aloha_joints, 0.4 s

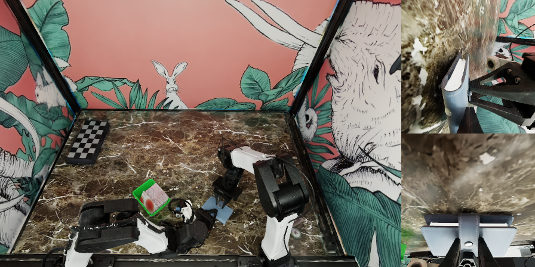R joints 20 106 63 -63 -22 52, 216 -159 37, -37 26 -89, -58 -81 1, 21. L joints -78 120 46 46 -36 -110, 181 -133 42, 70 -60 -39, 33 -21 92, 0. Camera -128 -75 881, 63 -1 -77, 0 -100 1
[-1.363, 2.099, 0.811, 0.801, -0.628, -1.914, 0.00, 0.350, 1.851, 1.100, -1.093, -0.382, 0.905, 0.22]

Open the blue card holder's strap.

[-1.375, 2.108, 0.795, 0.742, -0.611, -1.923, 0.00, 0.329, 1.856, 1.141, -1.091, -0.330, 0.892, 0.39]
